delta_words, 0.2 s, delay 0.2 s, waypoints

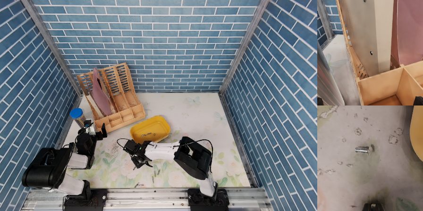R -98 887 313, -16 97 20, 78 0 63, 8. L -378 783 480, -13 20 97, 99 3 13, 93. Camera 901, 0 77 63, 100 -1 0

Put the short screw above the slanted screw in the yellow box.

R right 6 up 83 away 13 tipnear 1 ccw 1 tipright 1 close 7
